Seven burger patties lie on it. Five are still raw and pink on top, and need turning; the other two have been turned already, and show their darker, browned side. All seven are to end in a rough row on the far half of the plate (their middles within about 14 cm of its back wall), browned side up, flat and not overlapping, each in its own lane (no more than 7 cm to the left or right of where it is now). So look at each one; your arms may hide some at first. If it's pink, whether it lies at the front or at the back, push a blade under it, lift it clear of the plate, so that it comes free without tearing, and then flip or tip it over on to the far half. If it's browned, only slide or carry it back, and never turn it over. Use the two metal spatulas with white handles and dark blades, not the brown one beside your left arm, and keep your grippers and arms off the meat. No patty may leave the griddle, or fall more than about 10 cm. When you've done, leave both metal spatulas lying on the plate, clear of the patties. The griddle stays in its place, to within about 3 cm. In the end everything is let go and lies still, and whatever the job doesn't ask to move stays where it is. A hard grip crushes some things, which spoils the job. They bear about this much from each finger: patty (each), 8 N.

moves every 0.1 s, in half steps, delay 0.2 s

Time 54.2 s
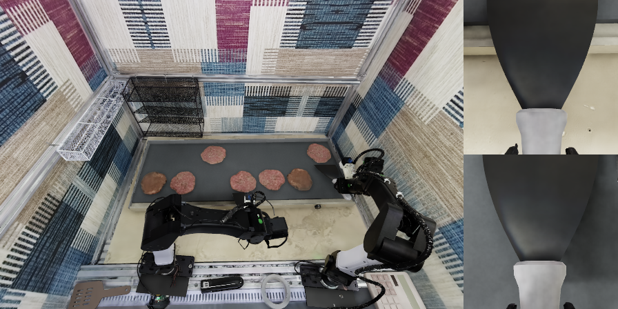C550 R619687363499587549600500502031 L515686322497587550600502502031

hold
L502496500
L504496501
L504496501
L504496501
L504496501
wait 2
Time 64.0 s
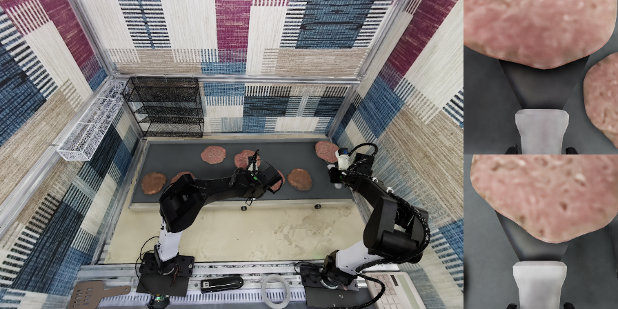C550 R616685379502571570600497501031 L522685366501577564600495504031

R470538409482494507490 L472520442493498513490
R478536412487494504490 L473528438492500511490
R486558402481498505490 L466548431485502515490
R491578399474502507490 L465562428478506520490
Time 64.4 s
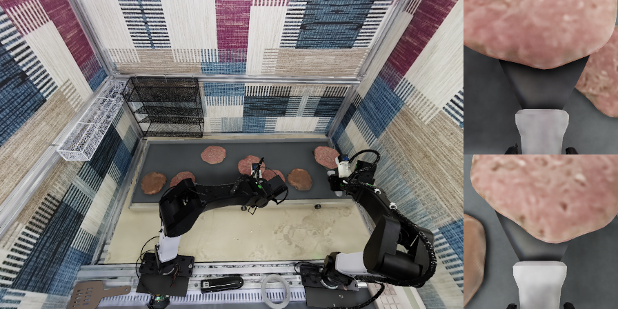C550 R613683369501571570600496502031 L525685358503578563600494503031

R489596408461504511490 L456566441469506523490
R482608413451504513490 L446568451463504526490
R476600420444502514490 L442560461458502527490
R478594425439500513490 L440552464456500528490
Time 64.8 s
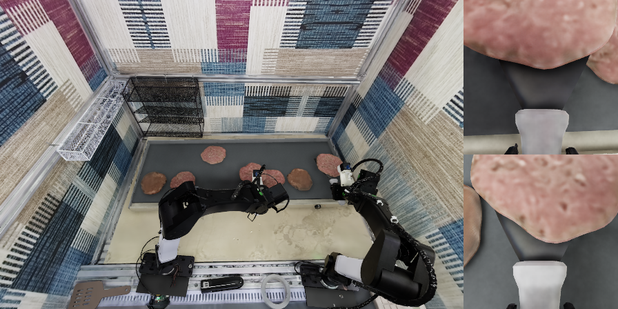C550 R613686360504574568600495500031 L526689351505582558600494499031

R478574431439500513490 L444534471456498526490
R480544441443498510490 L456520475459500523490
R485518452452498507490 L462514475459502521490
R486510455452498505490 L460514472461502521490
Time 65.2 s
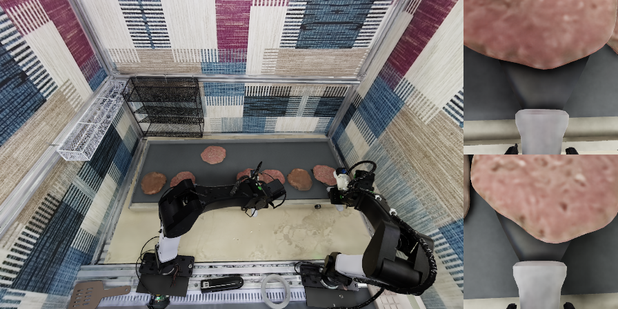C550 R612693356502585552600498499031 L523690349503589545600496501031

R486514453454498508490 L462516473465500522490
R485518450454498508490 L466516475468500520490
R484524446456498508490 L468520474474500520490
R484526444460498507490 L469522472476500518490
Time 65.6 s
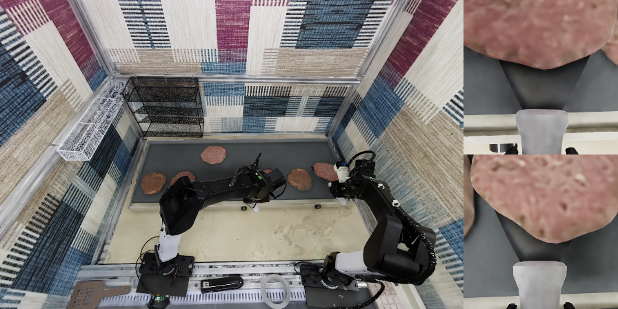C550 R613687359503589546600497501031 L524686350505593536600495501031

R486528443466498508490 L467528467480500519490
R489530441470500507490 L467530467482502519490
R488534445472500507490 L469530470484500519490
R488534447472500507490 L469530472484500519490
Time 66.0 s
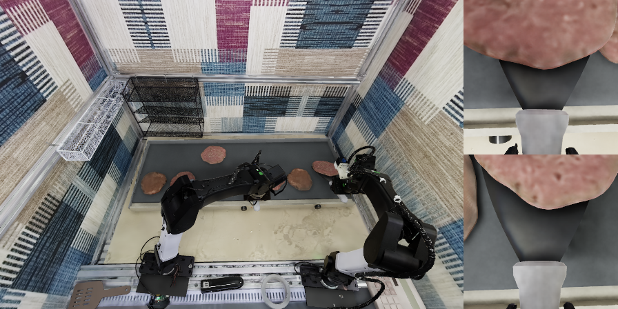C550 R613684359503591541600496501031 L524684350505594533600494502031

R489534449474500507490 L468530474485500517490
R489534449474500507490 L470530476485500517490
R488534447474500507490 L470532476485500517490
R487534449474500507490 L470530476486500518490
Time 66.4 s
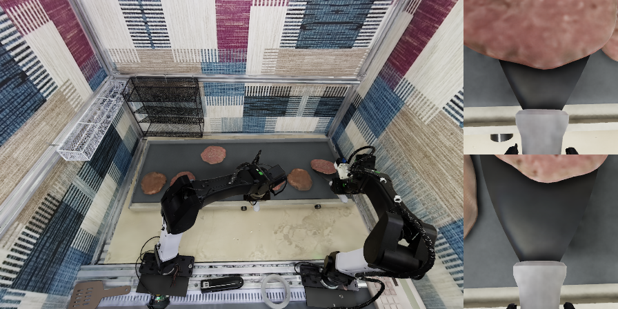C550 R613684358503591541600496501031 L524684350505595532600494501031

R487534451474500507490 L471528478486500518490
R488530455476500508490 L475524483489500514490
R489528461480500507490 L482516488494498509490
R491524470485500505490 L486512489495500507490
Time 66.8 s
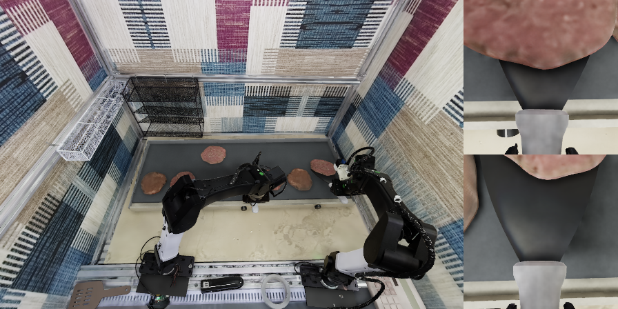C550 R612685356502593538600497502031 L522686348501596529600498501031

R494518478489500504490 L486512489495500507490
R497516485491500502490 L485512491495500507490
R498514487493500503490 L485510491495500507490
R498514487493500503490 L486510489495500507490
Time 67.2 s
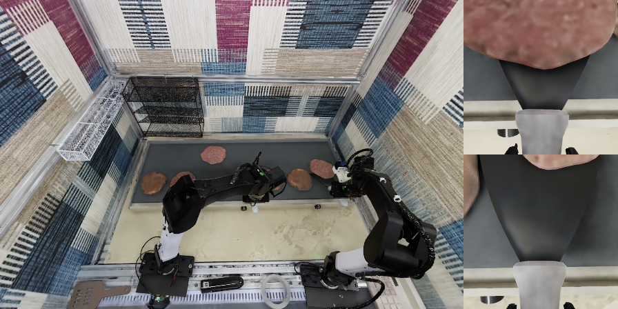C550 R611687354501594533600499502031 L522686348501596529600498501031

R498512489493500503490 L488510490495500507490
R498512489494500501490 L487510492495500507490
R498510489494500501490 L487510492495500507490
R498510489 L487508492495500507490
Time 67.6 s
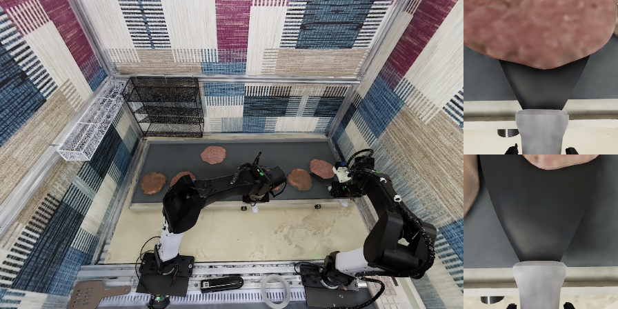C550 R612687354500594533600499502031 L522686348501596528600499501031

R498508491 L490508490497500506490
R498506491 L489506492497500506490
R497502493 L489504494
R497500493 L491504496
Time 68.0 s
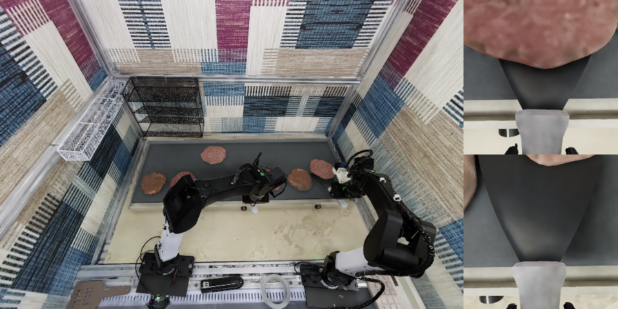C550 R612688353500595532600500502031 L522687348500596528600500501031

R499500496 L494504497
L496502497
hold
L509498506503500494490
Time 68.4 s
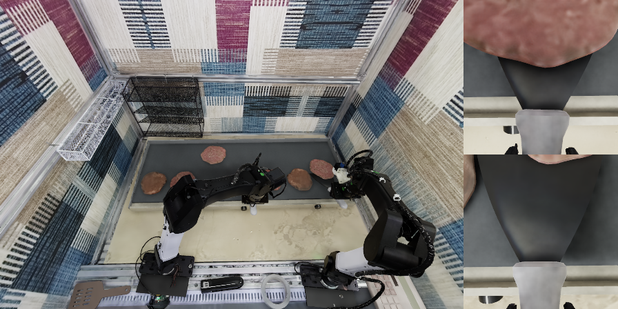C550 R612688353500595531600500502031 L520687347497596526600503501031

L520492512506500489490
L518492512506500489490
L514484521497502493490
L511478529486504497490
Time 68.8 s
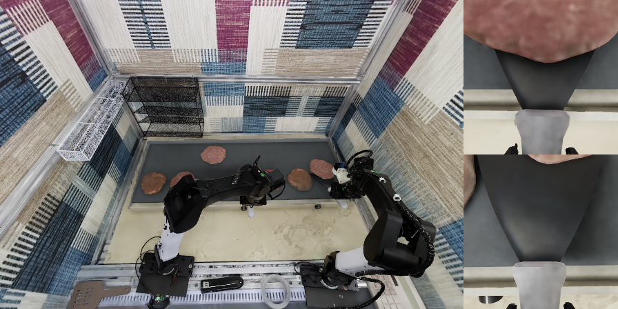C550 R612688353500595531600500502031 L518688345494597524600506501031

L519474542483504495490
L525476551485502491490
L526490556496500489490
L531500561505498487490
L531508553510498488490
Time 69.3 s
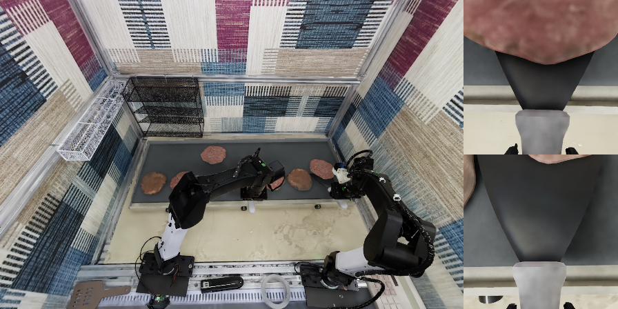C550 R612688353500595531600500502031 L519684347493599512600507501031

L532510547512496488490
L531512538514496488490
L531512528514496488490
L528512515514494488490
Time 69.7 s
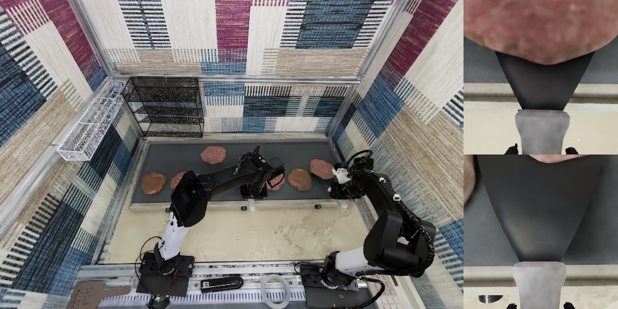C550 R612688353500595531600500502031 L519684347493599509600507501031

L524510500514492490490
L516496481512498490490
L507476463512504492490
L492456466509506494490
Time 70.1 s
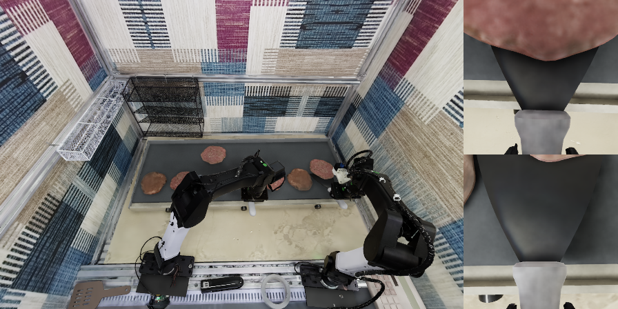C550 R612688353500595531600500502031 L519687345492599510600507503031

L481440470505508495490
L463426483503506496490
L447418490500508500490
L446404506502508498490
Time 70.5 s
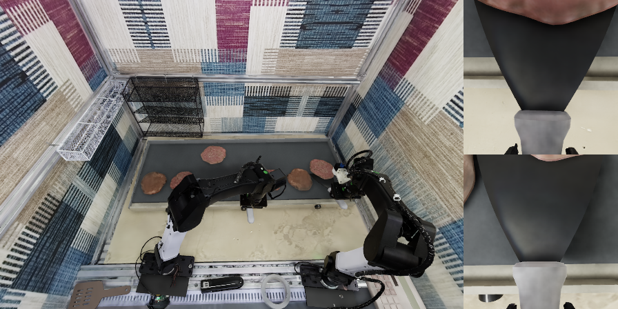C550 R612688353500595531600500502031 L517686339490599510599510500031

L453394524504506499490
L472402529507506493490
L501404551515506485490
L516416564522508482490
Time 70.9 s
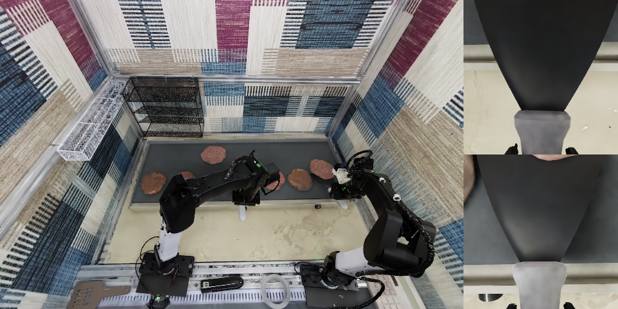C550 R612688352500595531600500502031 L509677339486599506599514499031

L530416581524508478490
L529434573524508482490
L525458582525506488490
L522472590526506491490
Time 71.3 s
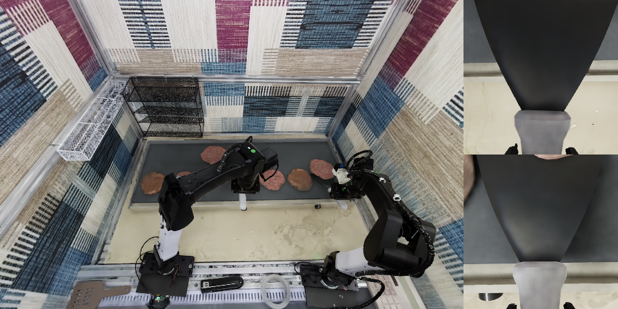C550 R612688352500595530600500502031 L510666346493599511600507499031

L527472607529504489490
L525468594529504487490
L522472598531504487490
L518480601532506490490
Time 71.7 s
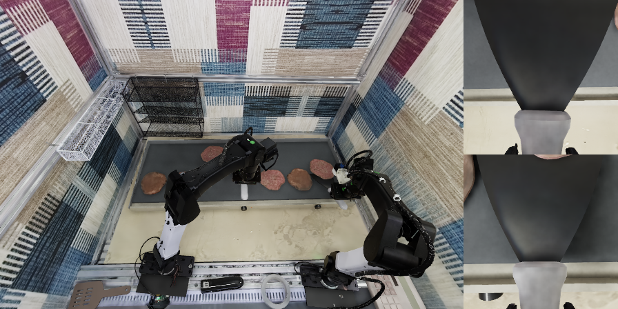C550 R611688352500595530600500502031 L511666356495599515600506499031

L519482605532506490490
R500488510506502499490 L521490618533500488490
R503480517509502498490 L524490621534498484490
R503478517509502498490 L525482604532498484490
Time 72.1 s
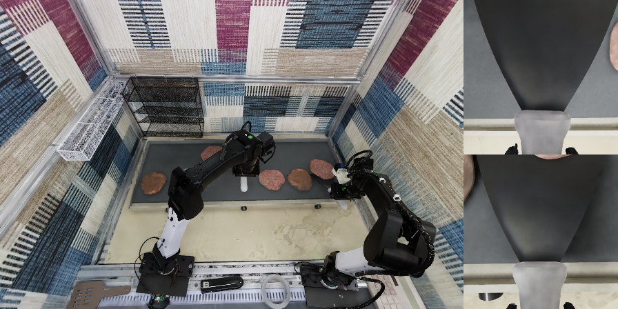C550 R611688352500595530600500502031 L511668366495598520600505499031

R505480540511504498490 L512476576530502483490
R505482562513506498490 L501468547530506483490
R504484586514506499490 L476470520527508487490
R506488609516504499490 L455458504525506486490
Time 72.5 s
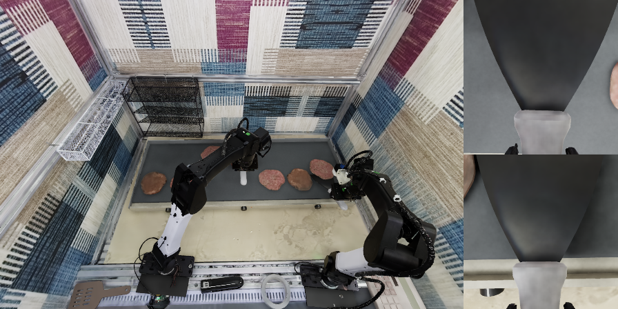C550 R611688351500596529600500501031 L511673375497597523600503501031

R509490626523502498490 L454440506528506483490
R511490634527500497490 L452438507528506481490
R513484639531500496490 L453450503526506482490
R510480640531500496490 L448462496521506486490
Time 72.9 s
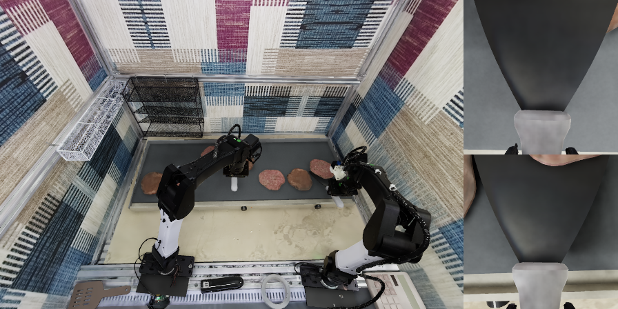C550 R610690356499597523600501499031 L501676370495597522600505500031

R510478622529500495490 L466464506521506486490
R507478615527500497490 L468466508523504486490
R505480615523500496490 L464470507523502486490
R505482615521500498490 L460474505523500486490
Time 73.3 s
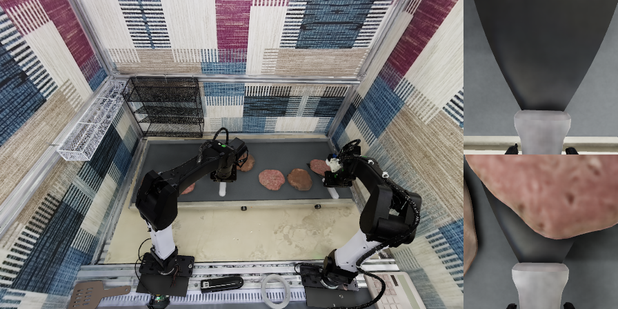C550 R610692368499597525600501500031 L489677364495597522600505499031

R505482625521498498490 L469476514525500484490
R504480629521498498490 L483480525528500483490
R504478631523498496490 L500492535528500483490
R503478623525500497490 L509498540528502483490
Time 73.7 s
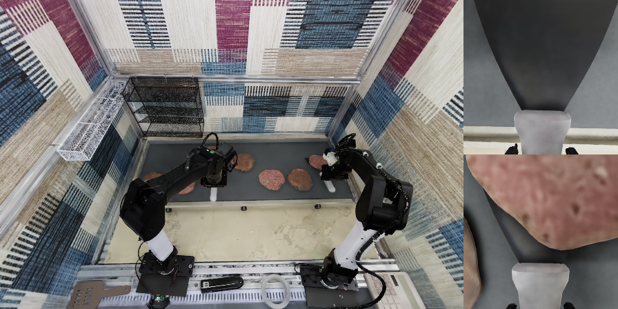C550 R610692377498597524600502500031 L480679359495597522600505501031

R503476602525500497490 L516494544528502483490
R505474584523500496490 L515488537525504486490
R506472574523500496490 L516480536525502488490
R506470568523500498490 L513476531522502490490
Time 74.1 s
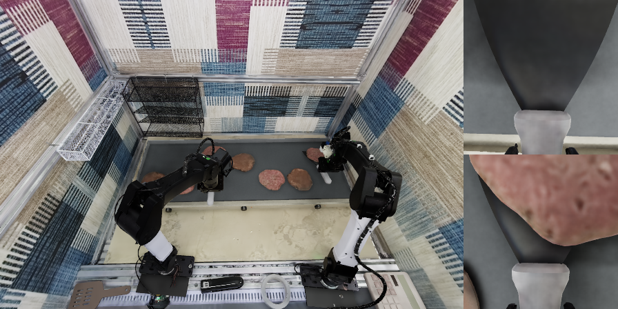C550 R610693388499597526600501501031 L477686358495597522600504502031

R504470566523500498490 L511476529520502490490
R504470564523500498490 L511476529520502492490
R504470564523500498490 L511476529518502491490
R502470564525500497490 L511476529518502491490
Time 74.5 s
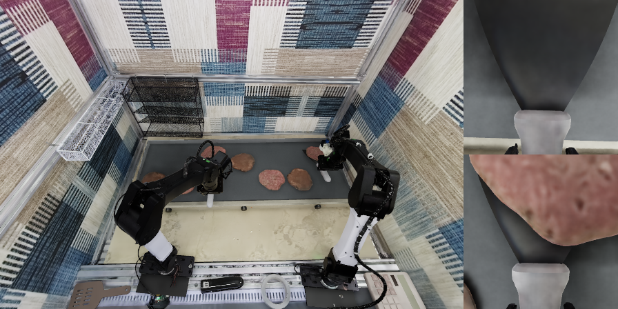C550 R610693390499596526600501501031 L476689357495598521600505502031

R502470565525500497490 L509478526518502491490
R502470564525500497490 L509478528518502491490
R505470562525500497490 L513472531520502492490
R505470562525500497490 L516466536520502490490
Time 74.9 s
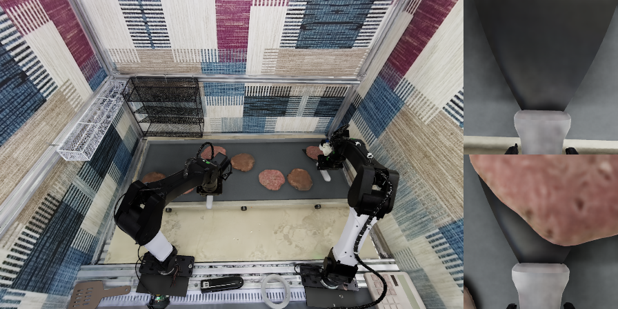C550 R610693391499596526600501502031 L476690356494598520600506502031

R507470562525500497490 L516466536522502490490
R507470562525500497490 L516466536522502490490
R505472558523500498490 L516466536520502490490
R504478545521500498490 L514468533520502492490
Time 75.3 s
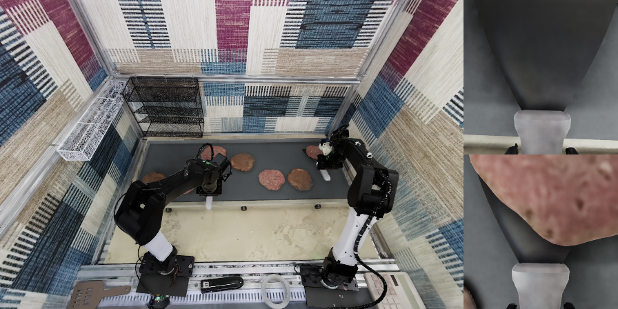C550 R610693392499596527600501502031 L475690356494598520600506502031

R502486533514500499490 L509476526515502495490
R501492518508500500490 L507484520511502496490
R500496510 L503490515506500499490
R499498506 L502492511
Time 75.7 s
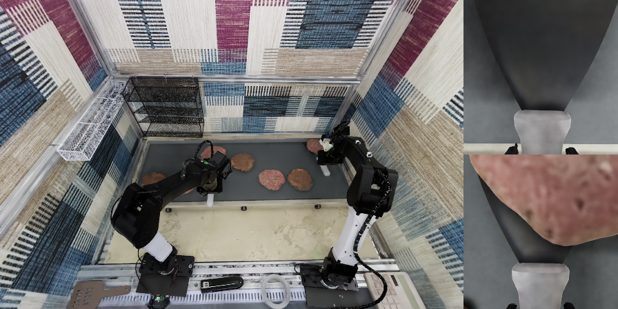C550 R611690398500594535600499501031 L477688359498597526600502501031

L501494506
L501496504
hold
hold
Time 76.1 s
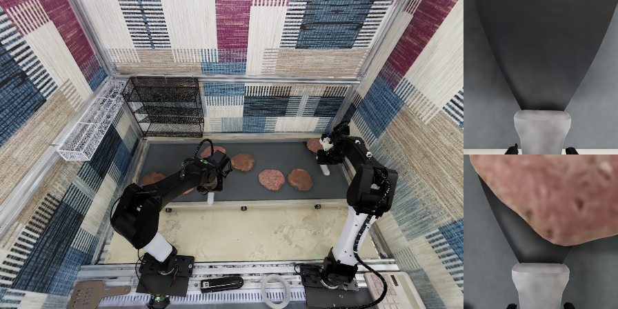C550 R611690399501593536600499501031 L477687360498596528600501501031

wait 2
L500504498
L498504498
R502496511516498499490 L498504498
R506492523531498498490 L500504498
R503500507535494498490 L498504498
R499490484533492500490 L500504498
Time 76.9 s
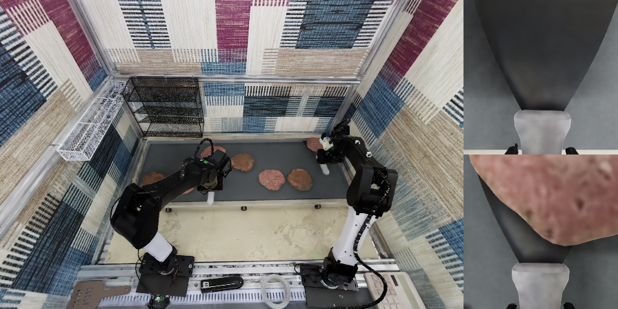C550 R611691400500592538600499501031 L477686360498596529600501501031

R498468457531488500490 L500504498
R501456439526486501490
R506458444518488499490
R509458441516482499490
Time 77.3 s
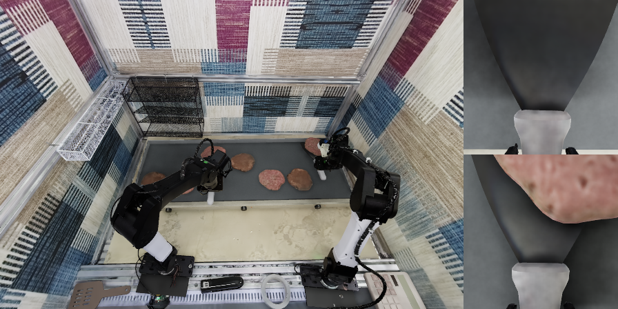C550 R608695396497588547600501505031 L477686360498596528600502501031

R506460436515476497490
R502468435513476498490
R506472426509474498490
R507480420504470499490
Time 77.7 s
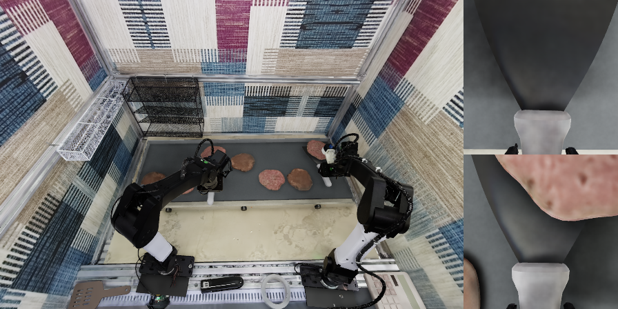C550 R610692386493586550599501512031 L477687360498596528600502501031

R506490412502468500490
R512494403498472502490 L497498495490502498490
R515496401497474504490 L496496491478502498490
R514496405497478504490 L496494487472504497490
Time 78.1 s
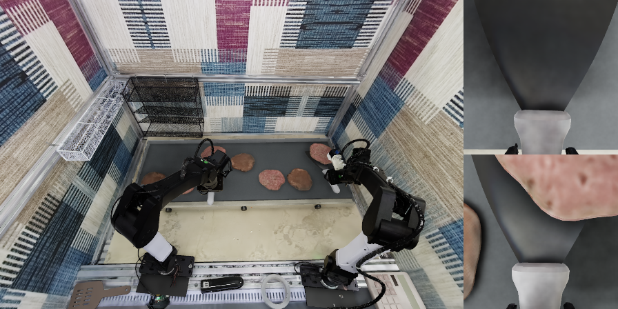C550 R614689376489585551598499521031 L477686360498596528600502501031

R520492416502482500490 L502504500481504494490
R524490425507484497490 L506514511489506494490
R522510429502488500490 L505530507493508495490
R516532428496494501490 L502540502495510495490
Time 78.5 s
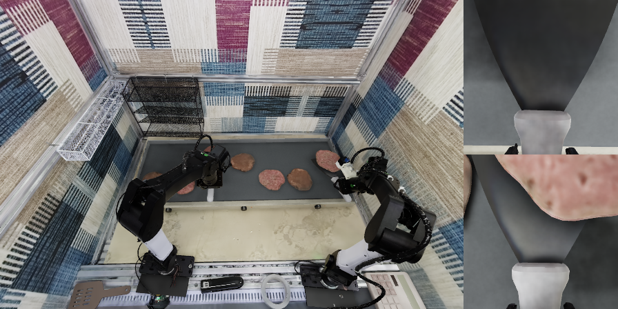C550 R621688364489586550596497527031 L477685362498598521600501502031

R497552430485498505490 L496544491494508497490
R482560434476500508490 L488552479490506500490
R477548449473498505490 L489546484489504502490
R478542457469498504490 L493536495490502500490
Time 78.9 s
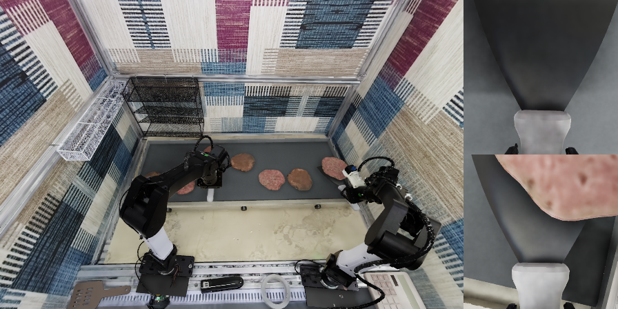C550 R626692356490587548596496527031 L476689363499598519600501500031

R478534463469498504490 L501526525494498497490
R477524469471496505490 L507526550497494495490
R483506470473498503490 L509524571498494498490
R487498469475500501490 L508518577
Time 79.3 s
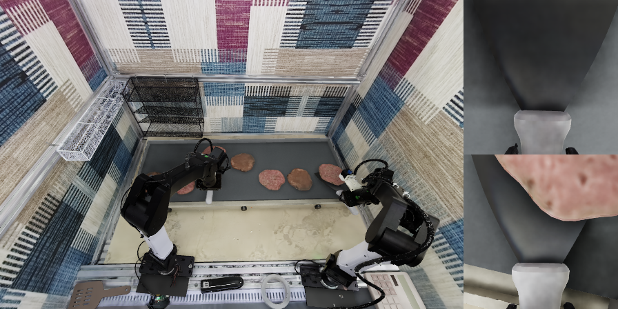C550 R625696353491592539596498528031 L475692363498599516600502500031

R489496463473500501490 L502506574498500498490
R487498459471500503490 L499498573498502498490
R487498459471498503490 L493494568492506499490
R489496461475498503490 L490492553488510500490
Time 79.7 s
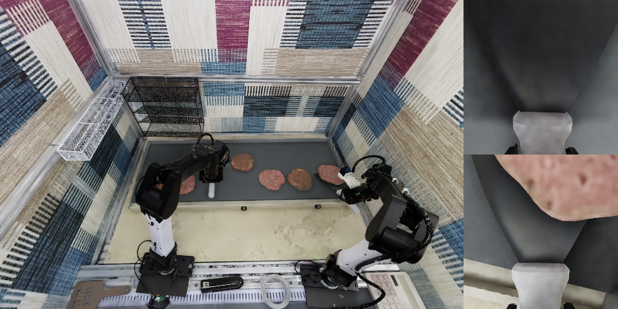C550 R625694353493594533596497529031 L476695375497599514600503504031

R491498462479498504490 L494490544488510500490
R491502462483498505490 L496492534492508499490
R489504463485498505490 L499492528496506497490
R488506465485498505490 L501492525499504496490
